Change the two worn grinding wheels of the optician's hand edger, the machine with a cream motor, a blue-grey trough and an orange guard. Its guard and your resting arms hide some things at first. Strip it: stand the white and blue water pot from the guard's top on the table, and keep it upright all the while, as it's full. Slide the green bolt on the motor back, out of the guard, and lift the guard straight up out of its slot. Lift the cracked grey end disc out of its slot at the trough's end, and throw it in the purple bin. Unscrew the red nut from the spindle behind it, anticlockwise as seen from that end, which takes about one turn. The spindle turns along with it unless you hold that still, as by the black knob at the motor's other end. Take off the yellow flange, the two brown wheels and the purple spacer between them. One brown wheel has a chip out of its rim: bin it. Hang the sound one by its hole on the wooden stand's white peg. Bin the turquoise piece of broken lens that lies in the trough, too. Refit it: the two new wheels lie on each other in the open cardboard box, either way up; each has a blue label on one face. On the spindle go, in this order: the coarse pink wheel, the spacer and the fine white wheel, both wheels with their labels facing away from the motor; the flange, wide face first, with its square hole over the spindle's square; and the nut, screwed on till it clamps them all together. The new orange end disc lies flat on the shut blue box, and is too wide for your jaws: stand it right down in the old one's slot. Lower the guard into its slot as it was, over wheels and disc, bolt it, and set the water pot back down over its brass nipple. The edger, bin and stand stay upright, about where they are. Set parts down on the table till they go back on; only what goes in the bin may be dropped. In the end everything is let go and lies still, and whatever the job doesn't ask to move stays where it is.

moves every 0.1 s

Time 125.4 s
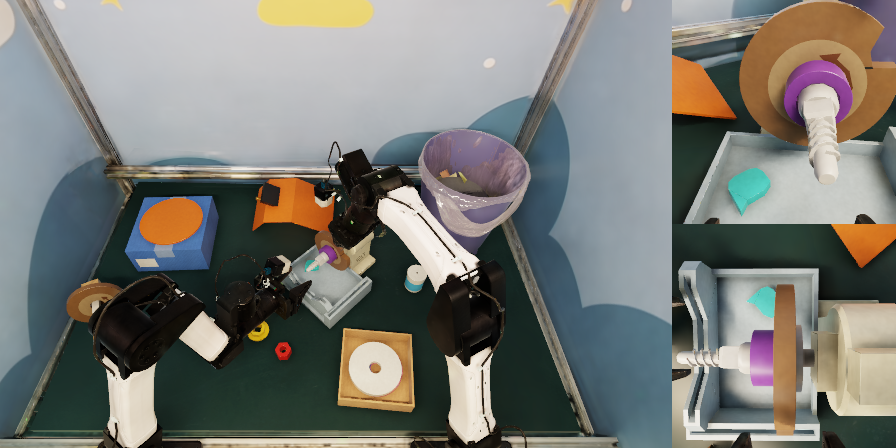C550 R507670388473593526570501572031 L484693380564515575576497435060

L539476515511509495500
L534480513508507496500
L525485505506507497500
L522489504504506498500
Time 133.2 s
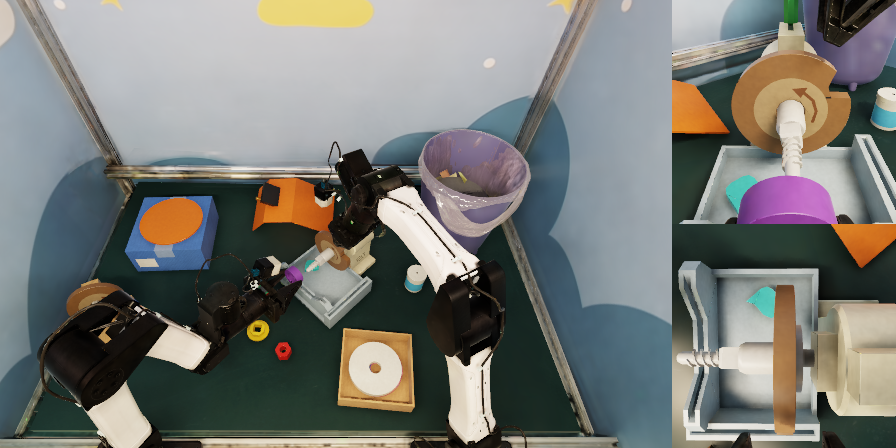C550 R507670388473593526570501572031 L479685372568516572573498432043

L472536497469492515490
L471539499468491516490
L472536500469491515490
L472533498470491515490
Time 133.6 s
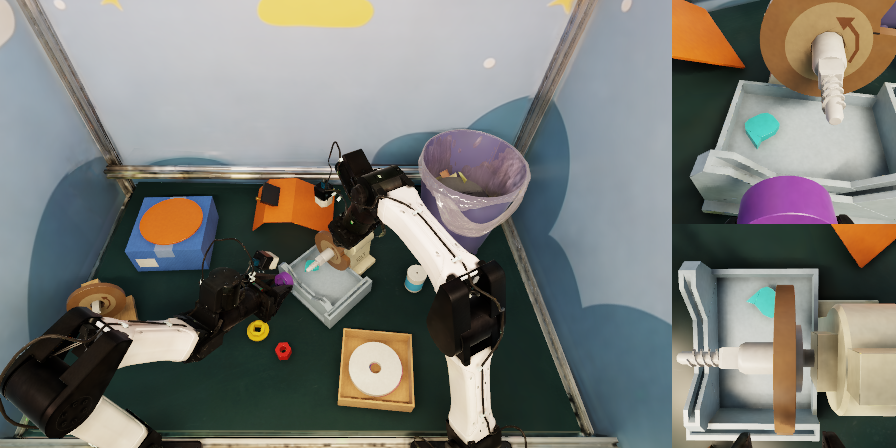C550 R507670388473593526570501572031 L473692373559543568578491438043

L471530497470491515490
L470527496471491515490
L470523494471491514490
L469521492471491514490
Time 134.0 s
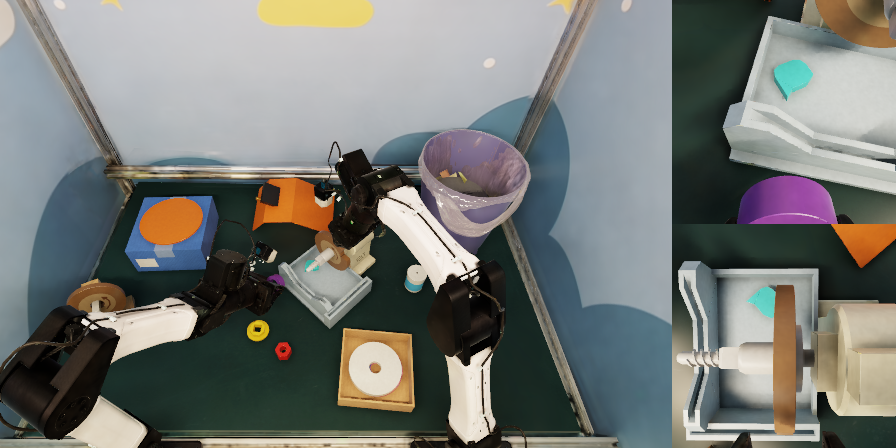C550 R507670388473593526570501572031 L467697374548565560583488446043

L469521489471491515490
L468523487470491516490
L467524485469491517490
L466521484468491517490
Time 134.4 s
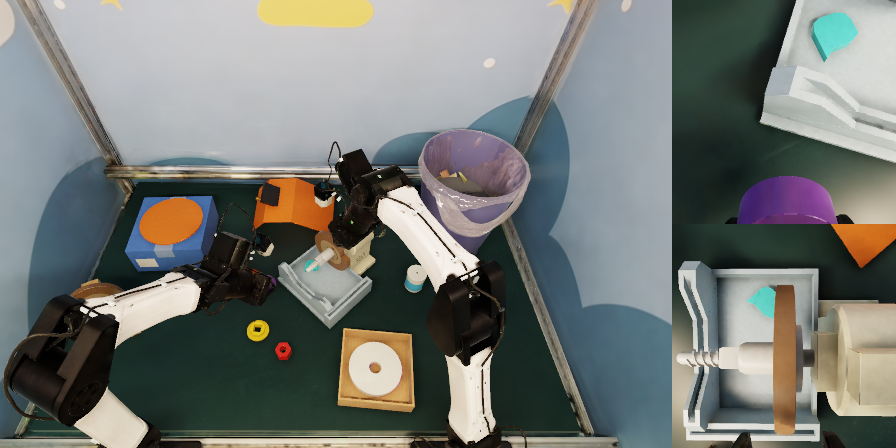C550 R507670388473593526570501572031 L461699375535582546588488454043

L466518483469490516490
L466516481469491516490
L466515479469491517490
L466514480468491517490
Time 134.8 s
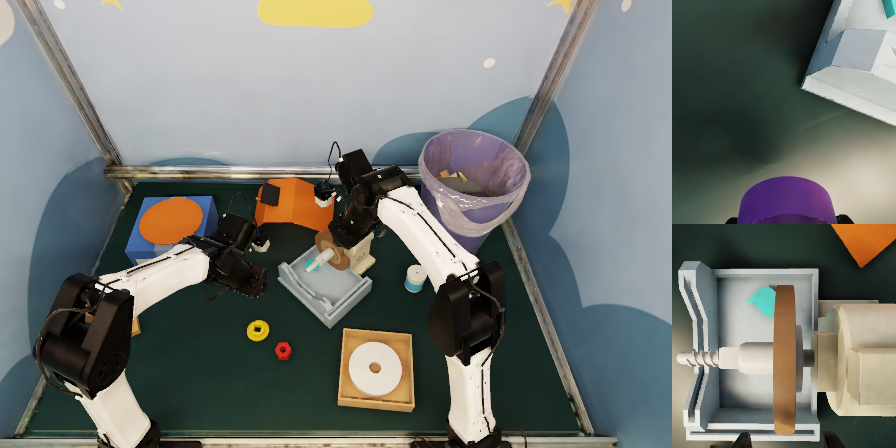C550 R507670388473593526570501572031 L455702376520594527592491462043

L466513480469491517490
L466512479468491517490
L469514477472492516490
L472515476475493514490
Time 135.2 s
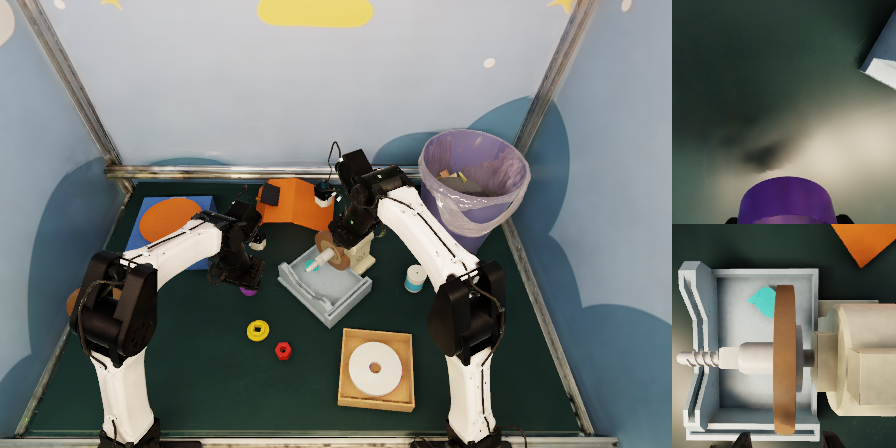C550 R507670388473593526570501572031 L450705377507599508595495469043

L477516476481494510490
L481514479486495507490
L485511483490496505490
L487509486492497504490
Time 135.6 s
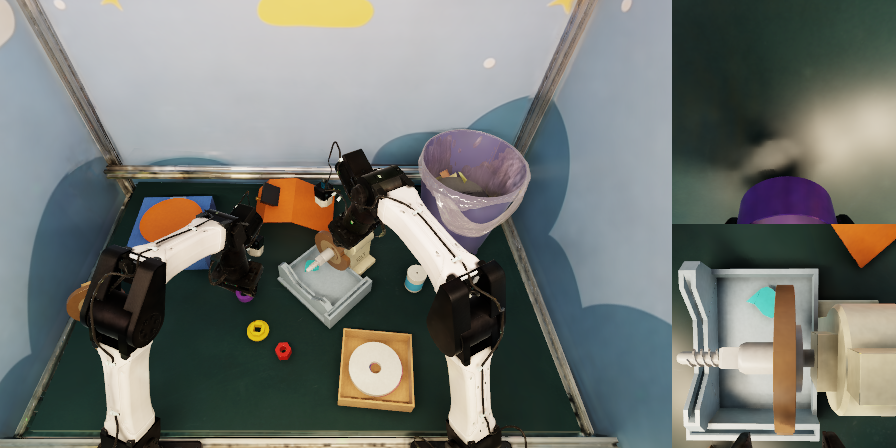C550 R507670388473593526570501572031 L448709375503600500596497471043

L488511485492497504490
L488513485492497504490
L488515486493497504490
L488516486493497504490
L488513487493497504490
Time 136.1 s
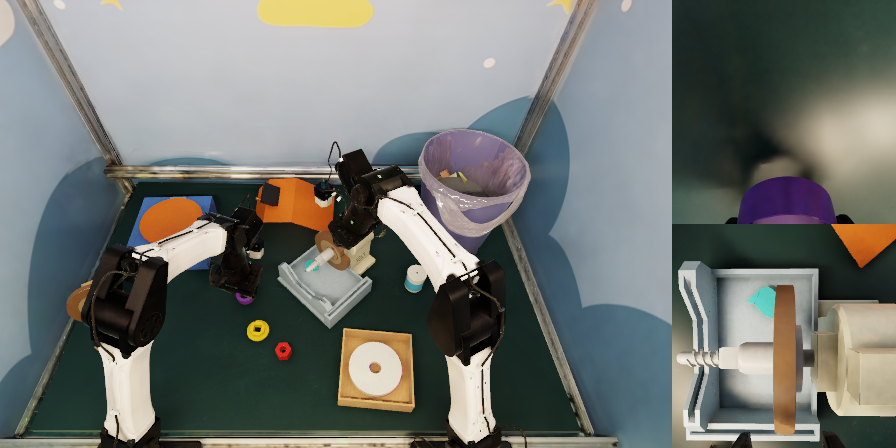C550 R507670388473593526570501572031 L448711375503600500596497471043

L489510487493497504490
L489508487493497504490
L489507486493497504490
L489507486493497504490
L489507486492497504490
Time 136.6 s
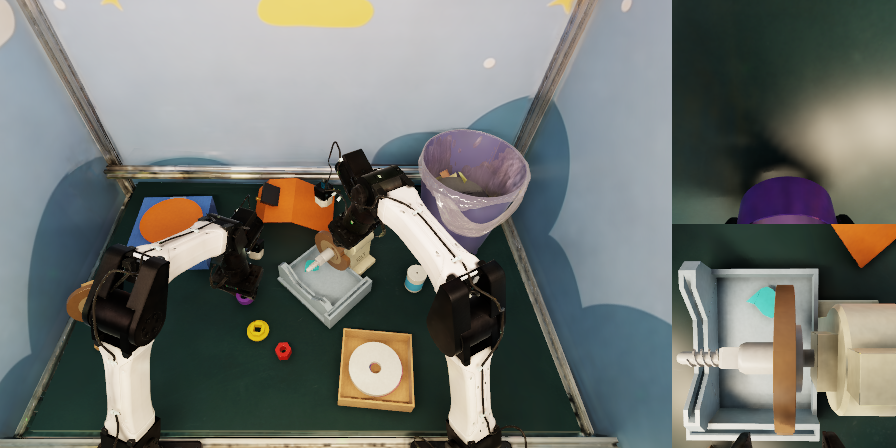C550 R507670388473593526570501572031 L447712375502600500596498472043

L489506486493497503490
L491504489494498503490
L495501492496499502490
L498500495
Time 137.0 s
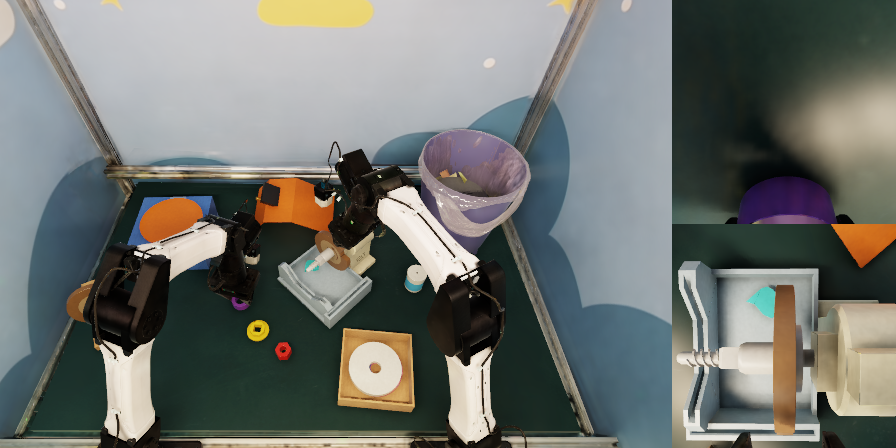C550 R507670388473593526570501572031 L445713372500600495597499474043

L500500498
hold
hold
R495510501 L501499500
R490520504
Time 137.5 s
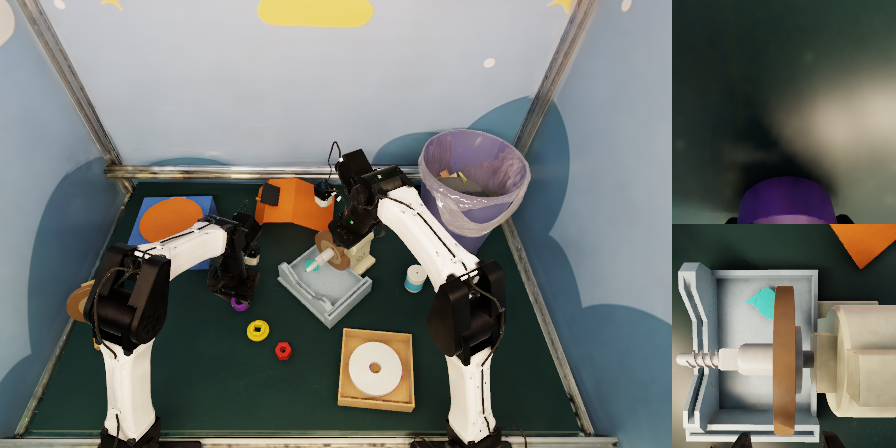C550 R507671388473593526570501571031 L445713371499600494597499474043

R490526505 L501498500500500500507
R490527506 L501498500
R491523505 L501497501501500499518
R491518505 L501497502501500499517
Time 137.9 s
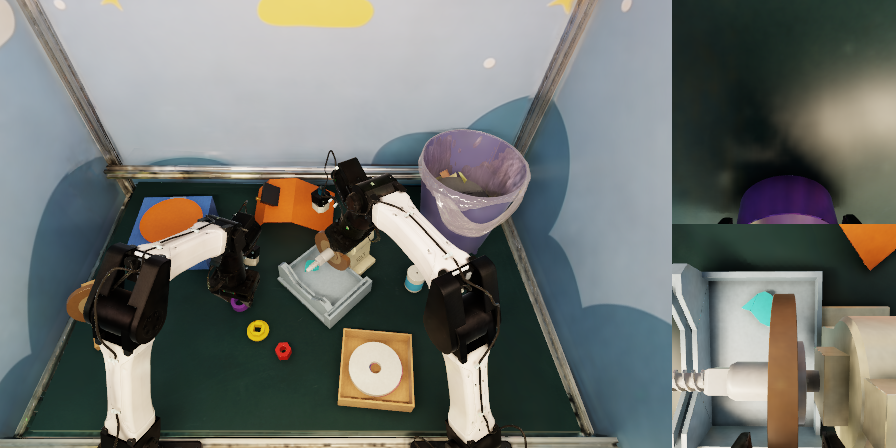C550 R505677390473593525570501572031 L445713371499600493597499474054

R494512503 L501489503501500499518
R495508501 L502481504502500499508
R497507499 L502469506502500499505
R497507498 L503460508503500499500
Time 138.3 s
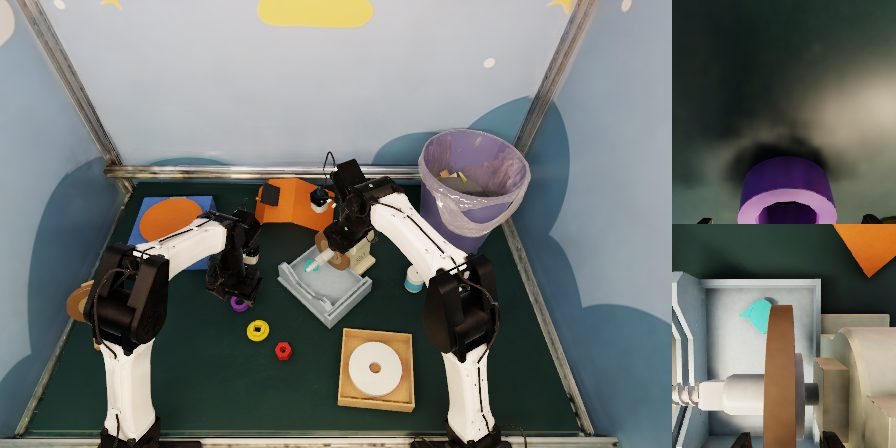C550 R504678391472592527570500571031 L444711370498600491597499474067

R498507497 L502466507503500499500
R498506497 L501476503503500499500
R498506497 L500485500
R499503499 L500487502503500499500
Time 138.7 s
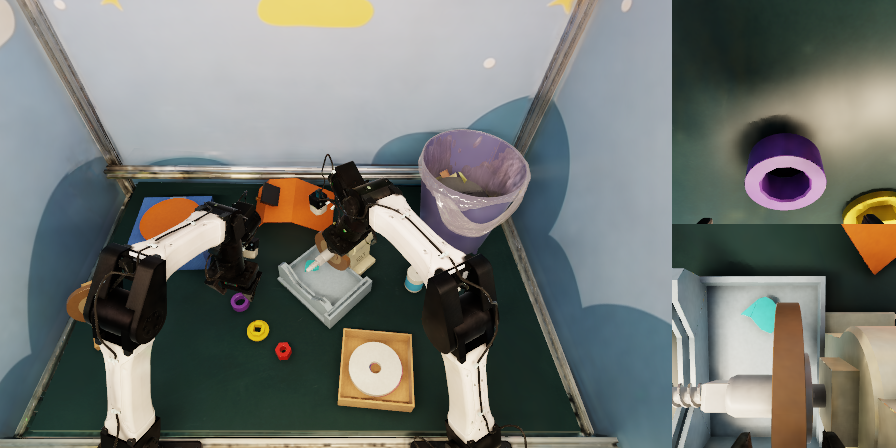C550 R504679390473593526570501571031 L445705371498599490597499474067

R500502500500500499469 L501487504504500498500
R500501500501500499469 L502487505505500498500
R500501500501500500489 L502488506505500498500
R500500500500500500489 L502489506505500498500
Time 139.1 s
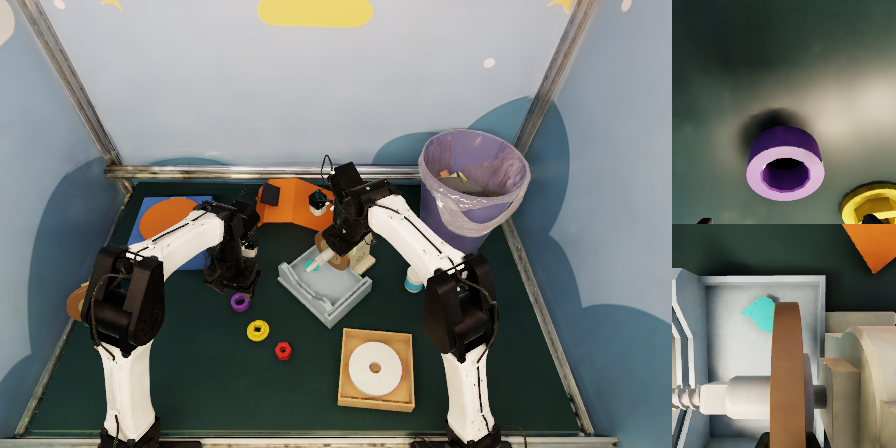C550 R504680390473593526570500571012 L445703371498600491597499474067

R500500500500500500489 L502493505503500498500
L501498504
L501500503
L501501502
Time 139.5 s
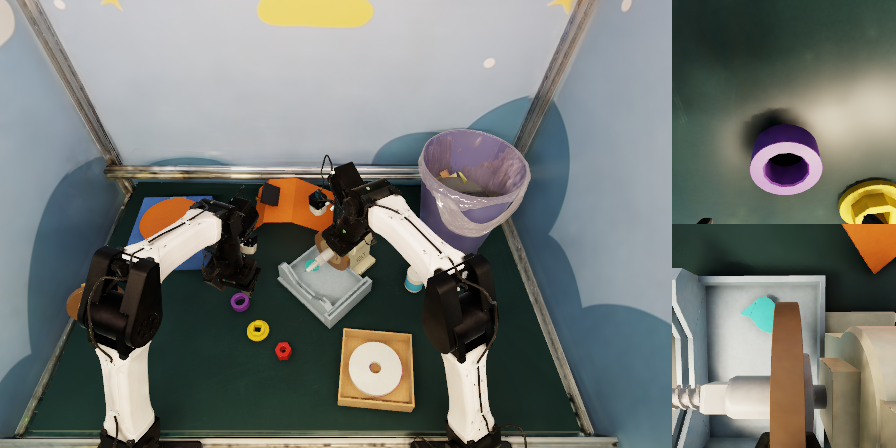C550 R504680390473593526570500571012 L445702372499600493597499474067

L501501502
R494500493 L501501501
R488500487
R482500481
R476500475
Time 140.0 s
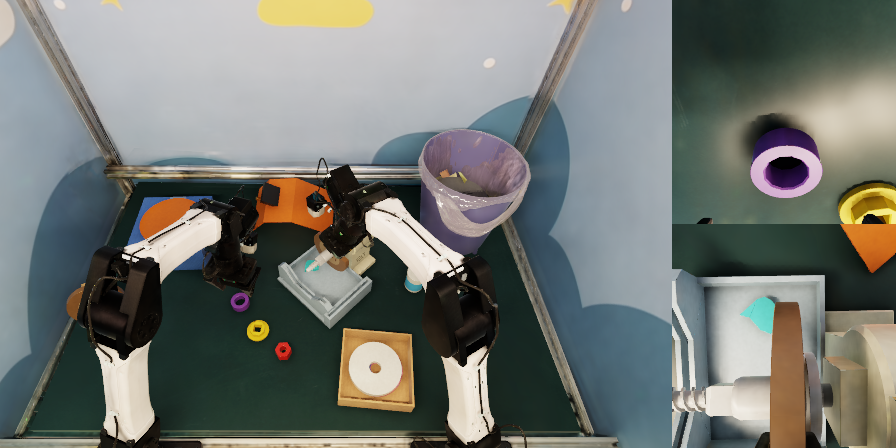C550 R502680388476593529571497570012 L445702372499600494597499474067

R472500471498498502490
R470500469497498503490
R467500466497499503490 L509492505501493497500
R465500463497499503490 L518482510502487494500
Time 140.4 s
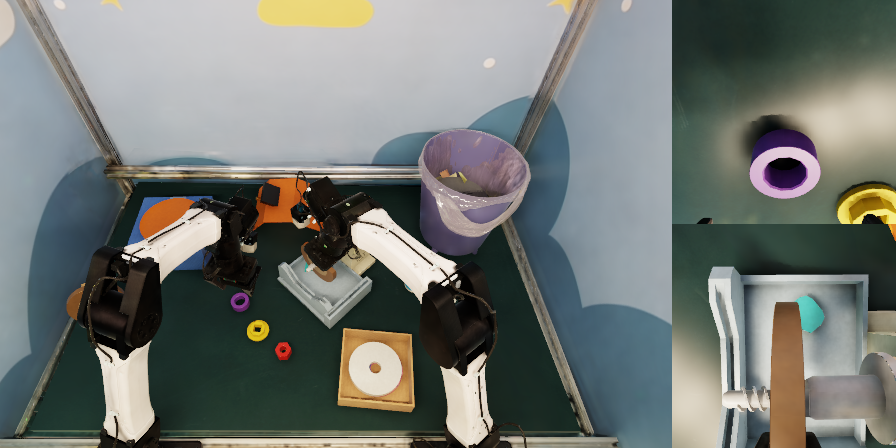C550 R494681380476593528570497571012 L446700374501600495597498477067

R468498466497499503490 L524476515502480491496
R473494471498500503490 L526477513500477489500
R479481470496499505490 L523484510497475489494
R487469472497499505490 L521490509495475488500
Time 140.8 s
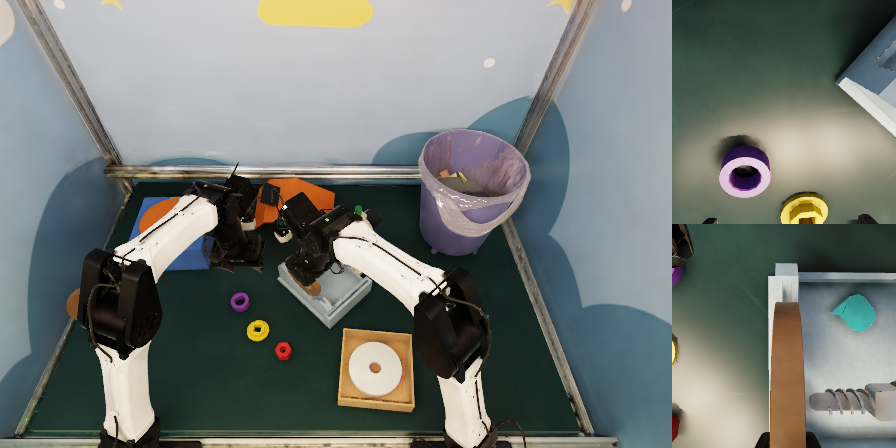C550 R486682373477593527570497572012 L452691380512599504599489493062

R500455476500501505490 L520497510494476489500
R505442479505502507490 L518502511494477490500
R506437480507502508490 L515506510494480492500
R508432478510502509490 L514507512495481492495
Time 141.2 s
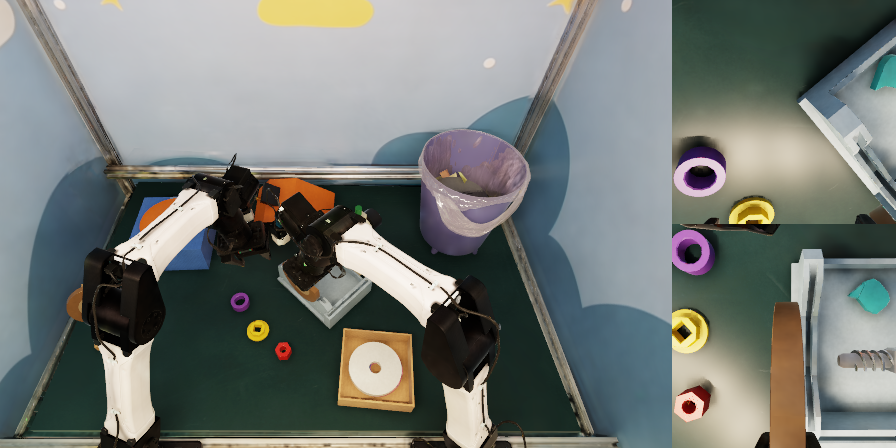C550 R486673365474593526570499571012 L457686384522597507596477516060

R511435477510502508490 L515506514496481491495
R514441479509503507490 L515506516497482491500
R524447484510504505490 L517507518497483491500
R531450489510505505490 L519507520497483491500
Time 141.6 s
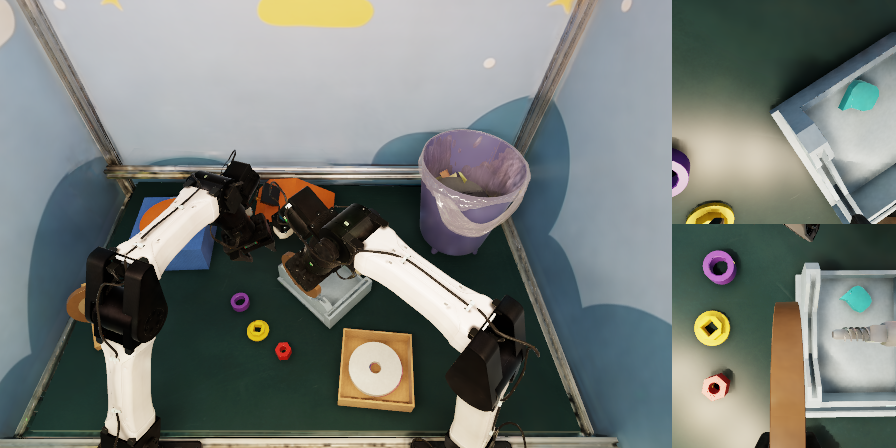C550 R489660359470589533571498570012 L461685388529595510590470531057

R536453492511505504490 L520508520497483491500
R541456500512505504490 L521509519497483491494
R545460508512505503490 L522509518497483491494
R549464514513505502490 L524508519497483491500
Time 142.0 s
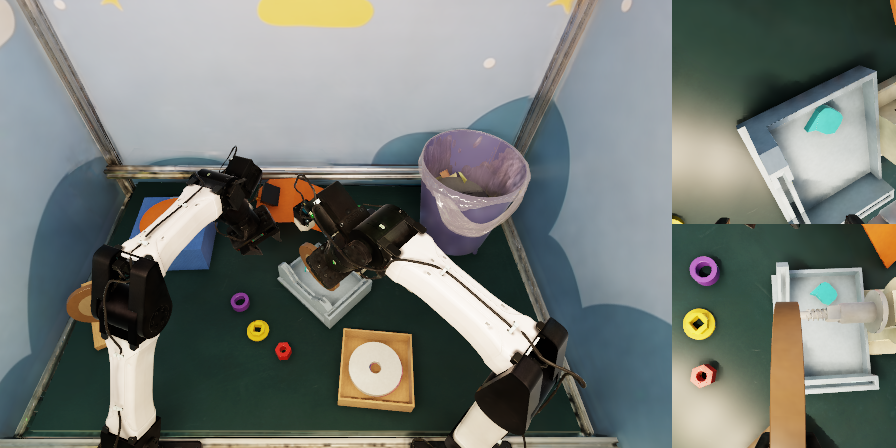C550 R499651359470586542575494566012 L465684394534593515581463545051

R535471511511502501490 L519509514497487493500
R533473512511501500490 L521509513496487493500
R534471516512500501490 L523509513495487493500
R540470519514501501490 L526510515495485492500
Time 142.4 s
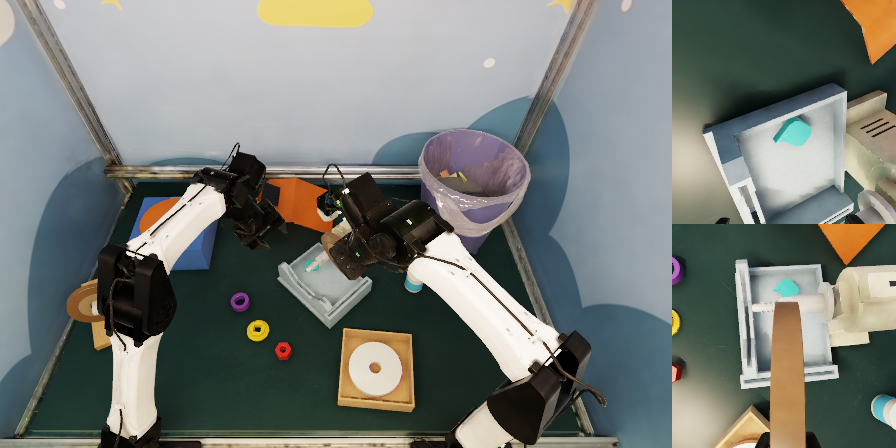C550 R508649362473584546576490564012 L468683397537591519573459555051

R543466522516502501490 L527511514495484492495
R539462523517500500490 L527512512494484492495
R536460525518500500490 L527510513494484492500
R524466518515499501490 L521510511495488494500
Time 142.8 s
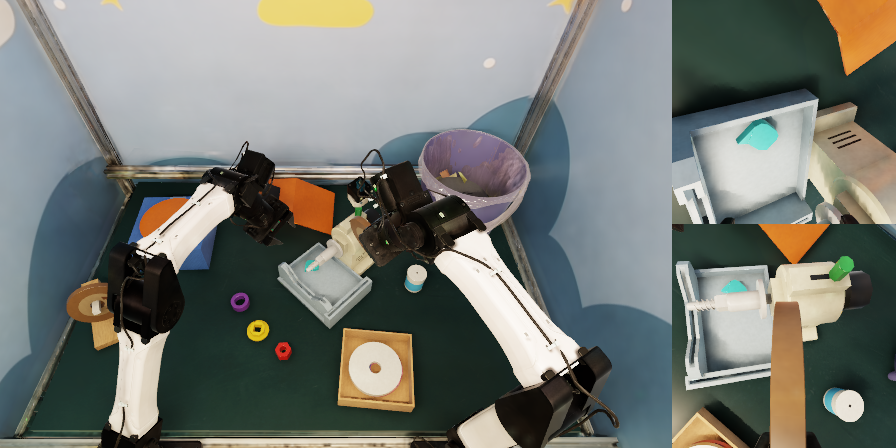C550 R522646369479581554579482558012 L474683401541589522561456566047

R523461518516499500490 L519512509494488495500
R524455518517500500490 L518514507493487495500
R530449522519501500490 L520515507492485494500
R524451519518501501490 L517515505493489495500
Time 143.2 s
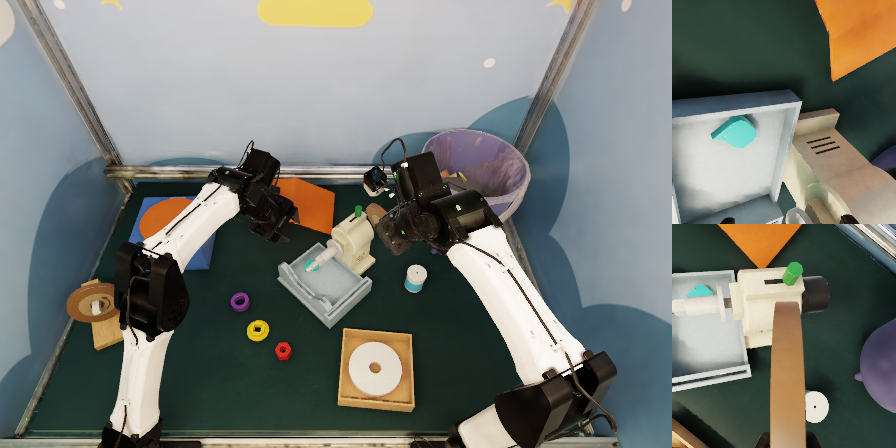C550 R530642375482579559580476555012 L477682403542587524549456575047

R521448519518501500490 L516515504493488495494
R521446518518502499490 L514516504493487495494
R526441522520503498490 L515517504492485495500
R522454518516503498490 L514518503493489497500
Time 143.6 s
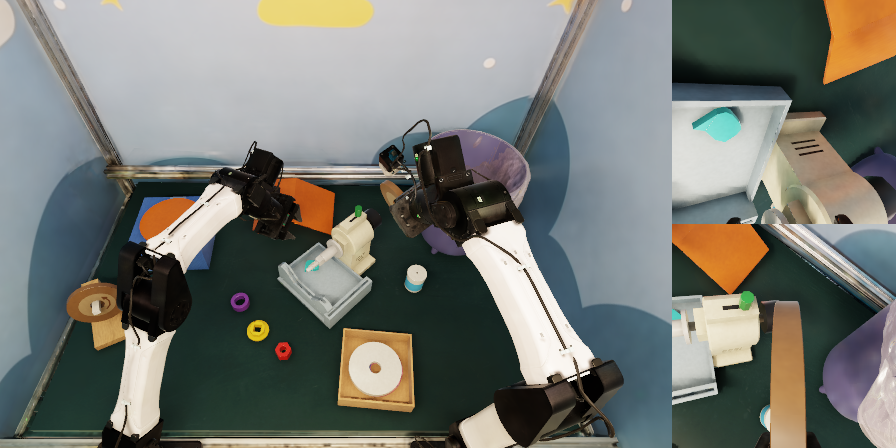C550 R537631380485570569581468549012 L480682404544586526536457583042

R524459519514504497490 L513522501492488497500
R525458521514505496490 L511525500491487497500
R532451525516507496490 L511525500490485497500
R538452525516507496490 L510529498490489500500
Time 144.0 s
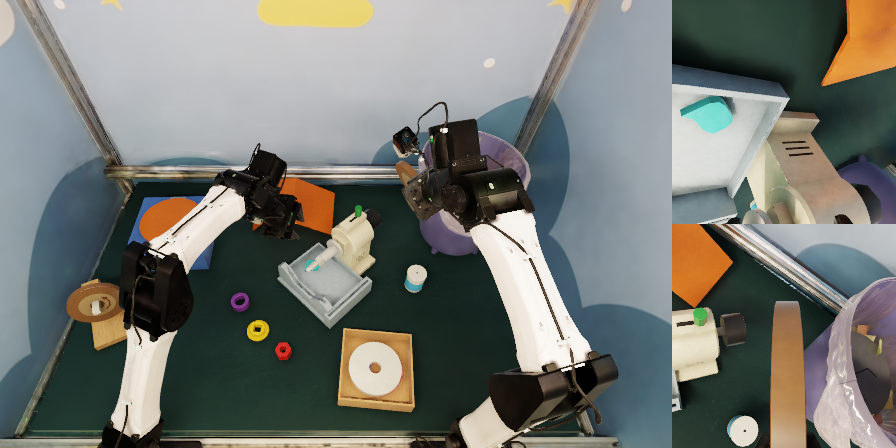C550 R544625387492566575582462542012 L482683405545586526524460589042

R540456525515507496490 L510531497489492502500
R541460526514507496490 L510533496489496504500
R540466527514506497490 L509531495489497505500
R539469527514505497490 L508529492489498506500
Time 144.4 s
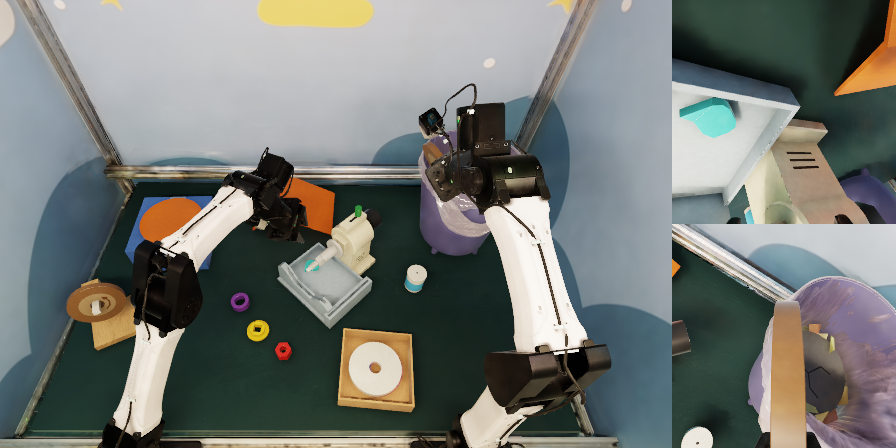C550 R557621395501562579584457533012 L484687405543588522521467592042

R540469527514505498490 L507529490489499506500
R526468521513502498490 L506527490491499506500
R526468522514501499490 L505529489490499506500
R528469522514501499490 L505530489490499506500
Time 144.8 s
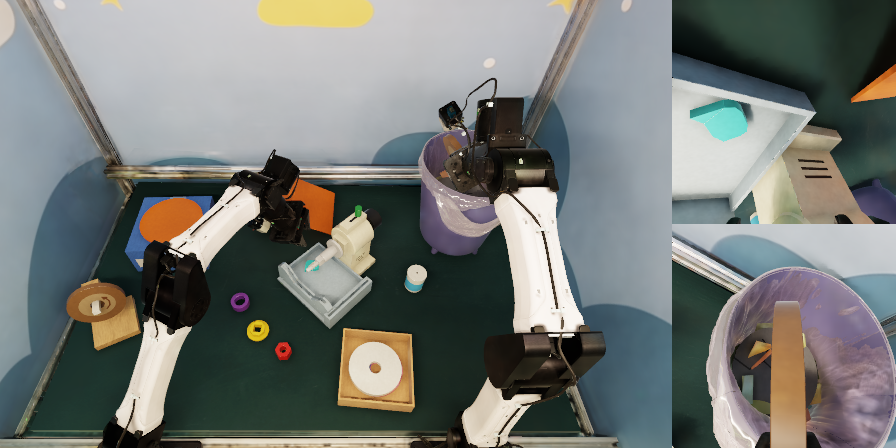C550 R566622401507560579585455527012 L485690404540590518521472594042

R533470525514502499490 L507531490490499507500
R539473529514503498490 L506532489490500507500
R536475529514503498490 L505531488490500506500
R531475526514502497490 L503529487491500506500
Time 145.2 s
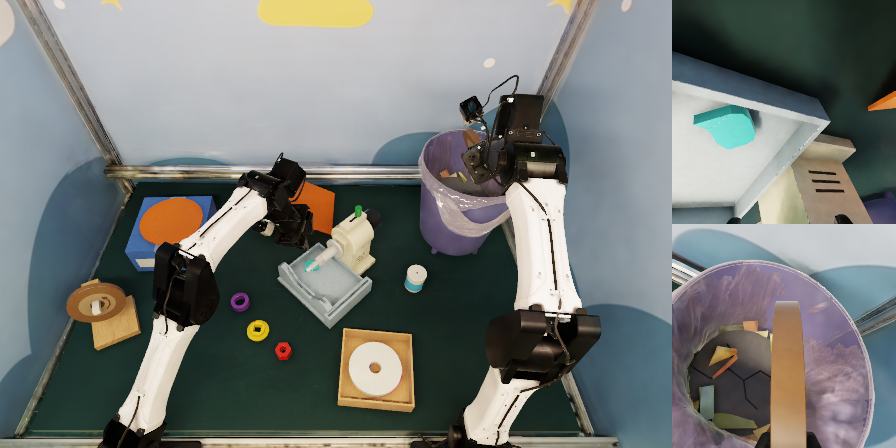C550 R579624409512558580586454521012 L487694403537592514522477595042

R519470518513500497490 L501525489493500505500
R512471516513499498490 L502523490494500504500
R508472516513498498490 L503522491494500504500
R508475516513498498490 L503524490494500504500
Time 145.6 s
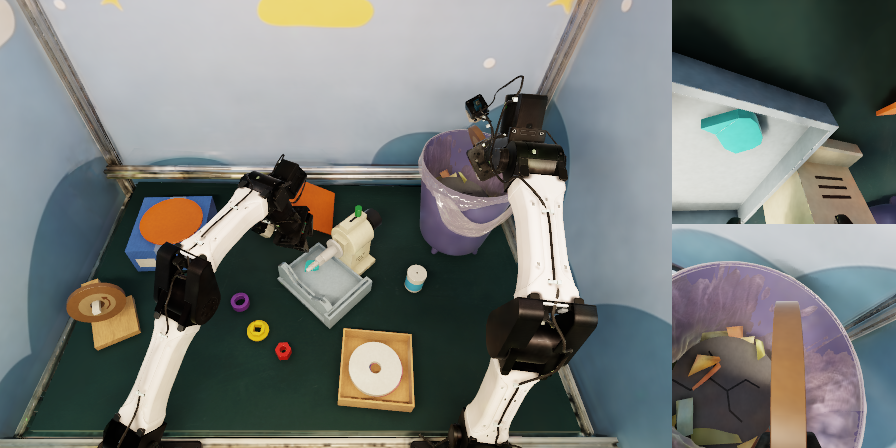C550 R582625414513557581586453519012 L486695403537592513522478595042

R509479516511499498490 L503524490494500504500
R509482514510499498490 L503524491494500504500
R508484512509499498490 L503525490493500504500
R508483511509499498490 L503526490493500504500
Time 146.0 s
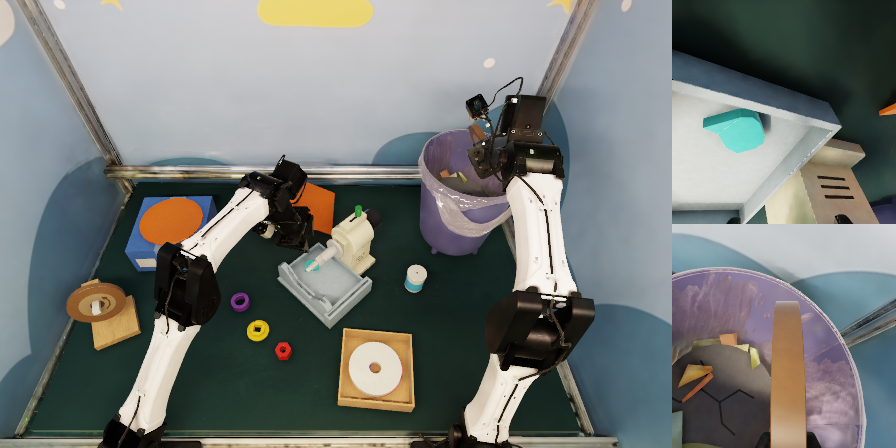C550 R584627417513555582586453518012 L487695403536592512523479595042

R508483510509499498490 L503525491493500504500
R508483511509499498490 L503524491494500504500
R508483510509499499490 L503522491495500504500
R507481508509499499490 L503521492495500504500
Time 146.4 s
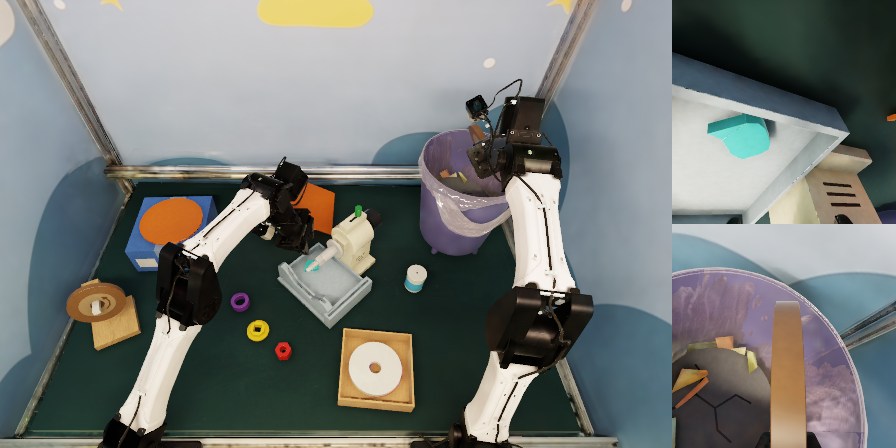C550 R584628419513555583586452518012 L487696402536593511523480595042

R506480506508499499490 L503521492495500504500
R505478504508499498490 L503521492495500503500
R505478504508499498490 L503520492495499503500
R505477504509499498490 L503521492495499503500
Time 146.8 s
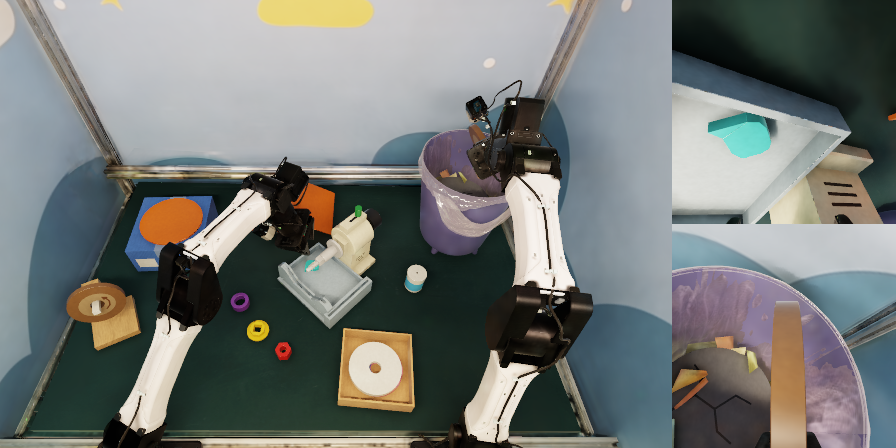C550 R585629419513555583586452518012 L487697402535593510523481595042

R505476503509499498490 L502520492495500503500
R504478503508499499490 L500517494495500503500
R502482501506499499490 L499510497497500502500
R500486499504500499490 L498502500
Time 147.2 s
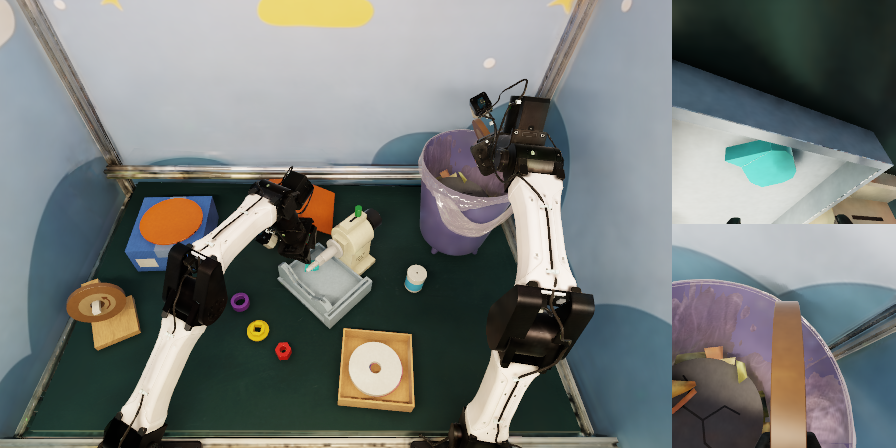C550 R586626421513551585585451516012 L487703399532595505524487596042

R499487498503500499490 L499493502
R499489498 L500491502
R499491497 L500492502
R499495497 L500494502
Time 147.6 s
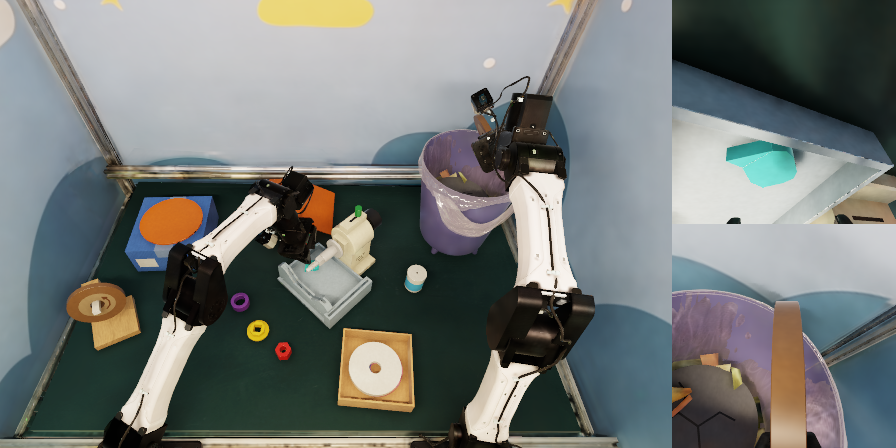C550 R586624421513549586585450515012 L487703399532595505524487596042

R499498497 L500494502
R499498497 L500494502
R500498497 L500496501
R500499497 L500498500
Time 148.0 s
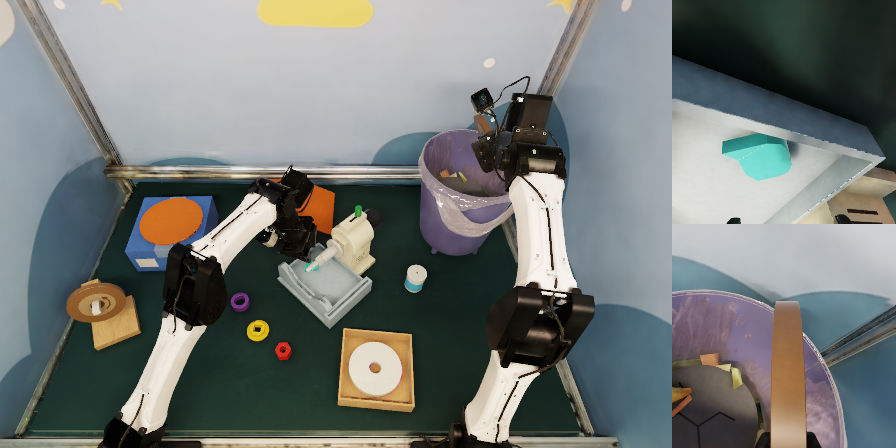C550 R586624421513548586585450515012 L488702400532594506523486596042

R500499497
R500499498
hold
R501502499
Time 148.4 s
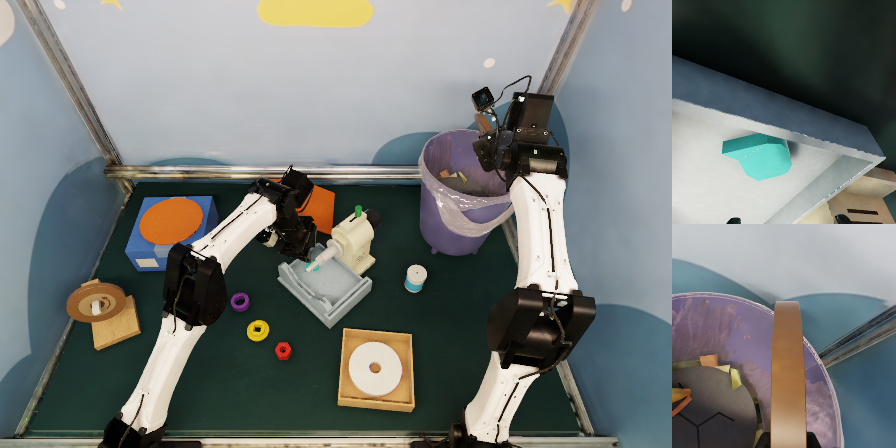C550 R586623420513548587585450515012 L488702400532594506523486596042

R500503500
R500503500
R500503500499500501540 L499504497499500501495
R500503500499500501540 L499509495498500502495
R500502500499500501538 L500513494497500502500
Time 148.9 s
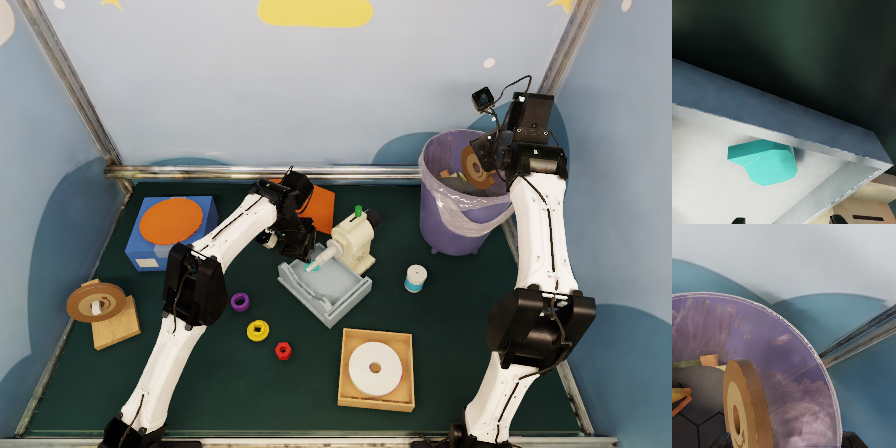C550 R586623420513548587585450515052 L487703399532595505524487596038

R500503500499500500511 L502513496
R500503500499500500505 L505514497498500501500
R500505500 L506516498
R496495490 L508518498498500500500
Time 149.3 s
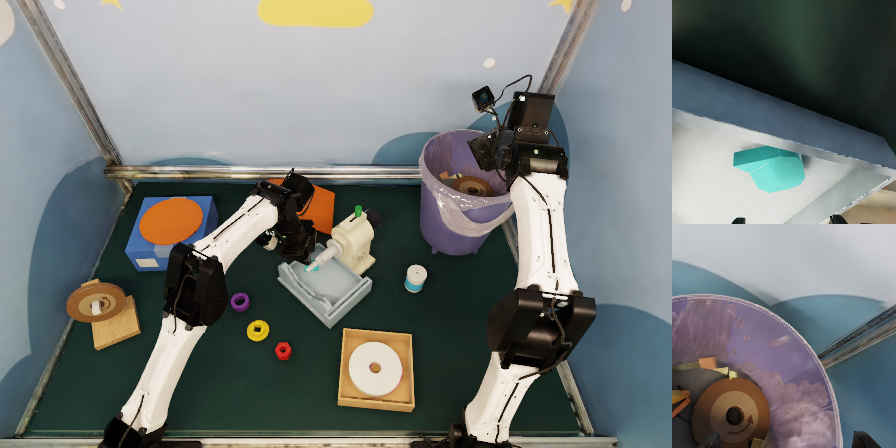C550 R586622420513547587585449515060 L487704399531595504524488596038

R492484480 L508522499
R484489470499494503500 L506524498497499501500
R476496463500488506500 L505526497496499501500
R477506471499488506500 L504526497496499502500
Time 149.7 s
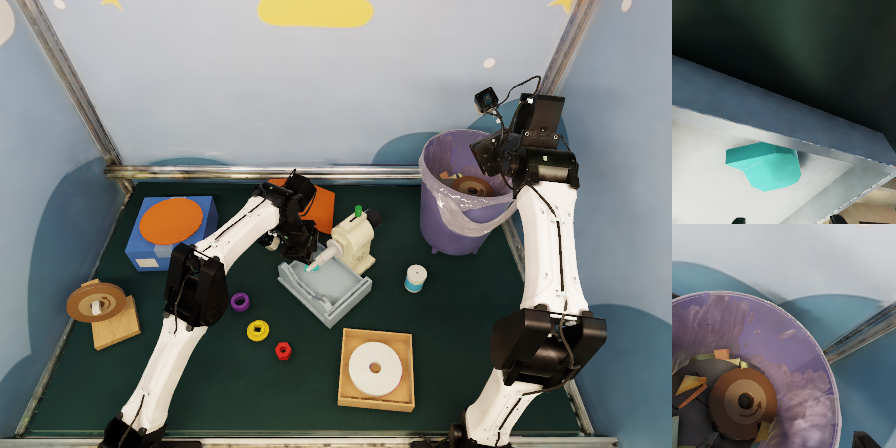C550 R584618412510547588585451517060 L489705399532595505523487596038

R473516478500486507500 L504528496496500502500
R471524485500484507500 L503528496496500502500
R471531485499483507500 L503527496496500502500
R468525483501482507500 L503525496496500502500
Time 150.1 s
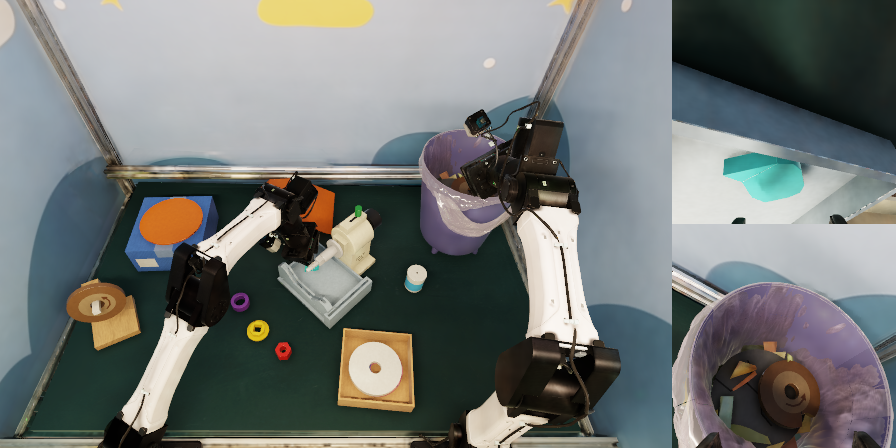C550 R575624402493549587586458530060 L489707399532595504524488596038

R467518481503481508500 L502523496496500502500
R469516481504482507500 L502522496496500502500
R468517480504482508500 L502520497496500501500
R468521480503481508500 L502520497497500501500
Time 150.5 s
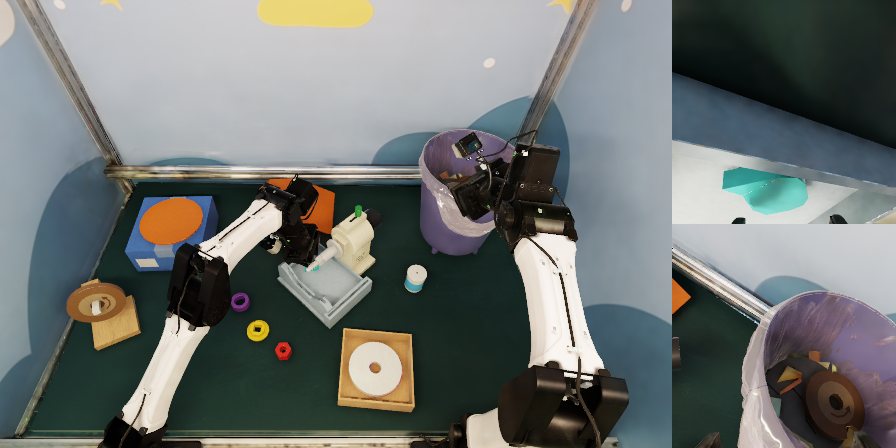C550 R566629394477545586583464542060 L489709399531595503524489597038

R470522481502482508500 L502516498
R469522480502482508500 L502508498
R468523479502481509500 L501503499
R469522479502482509500
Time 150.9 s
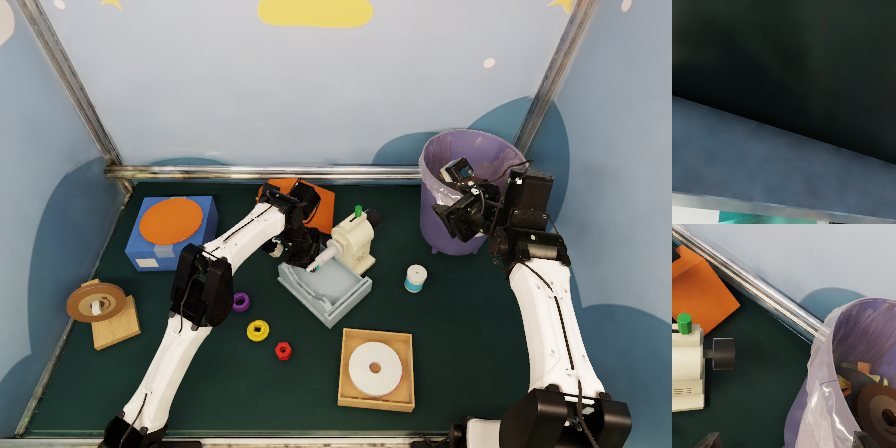C550 R558636387460542582579470554060 L490712398531595502524490597038

R468522478502481509500 L499502499
R467523476502480510500
R469522477502481509500
R468523476502481509500
